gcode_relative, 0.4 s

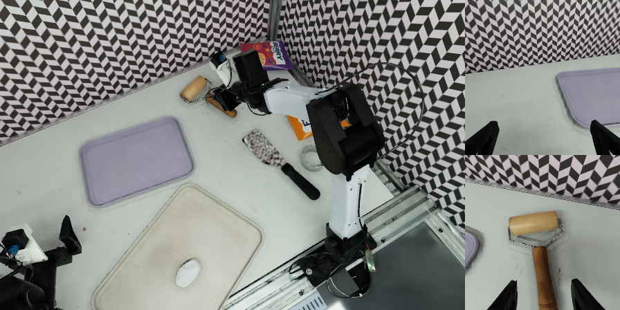R 536 -262 92, 74 21 -64, 27 -96 0, 53. L 368 282 113, 96 -22 -15, -22 -98 -2, 93. Camera -3 -5 804, 42 -23 -88, -48 -87 -1

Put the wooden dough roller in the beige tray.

T1 G91 G1 X18.8 Y3.1 Z-4.0 A-2.3 B6.5 C2.3 S52.8
